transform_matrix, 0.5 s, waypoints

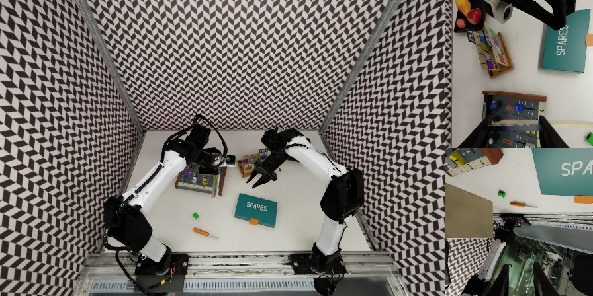R 249 -49 208, -38 63 -68, -55 -74 -38, 24. L 311 75 234, 23 -57 -79, -93 12 -35, 49. Camera -123 71 879, 64 0 -77, -1 -100 0
right matrix: 0.742 -0.555 -0.376 0.249 -0.233 -0.740 0.631 -0.049 -0.628 -0.381 -0.678 0.208; gripper: 0.024
left matrix: -0.291 -0.929 0.227 0.311 -0.815 0.117 -0.568 0.075 0.501 -0.350 -0.791 0.234; gripper: 0.049

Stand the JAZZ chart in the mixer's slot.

right matrix: 0.746 -0.551 -0.373 0.250 -0.231 -0.740 0.632 -0.050 -0.624 -0.385 -0.680 0.209; gripper: 0.025
left matrix: 0.586 -0.664 0.465 0.457 -0.585 -0.744 -0.324 0.145 0.560 -0.082 -0.824 0.232; gripper: 0.006
